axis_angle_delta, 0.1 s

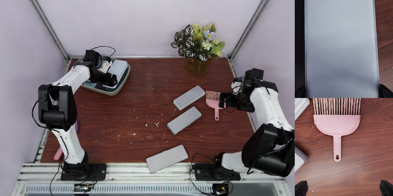R 278 -392 143, 25 -5 -97, -19 -98 0, 94. L 464 232 105, 40 -26 -88, -34 -93 12, 90. Camera -111 10 846, 53 0 -85, 0 -100 0

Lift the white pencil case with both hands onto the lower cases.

right position: 0.0 0.0 0.0; rotation: -0.51 0.23 -0.83 0.1; gripper: 9.5
left position: 0.2 0.0 -1.4; rotation: 0.00 -0.39 -0.92 1.0; gripper: 7.5
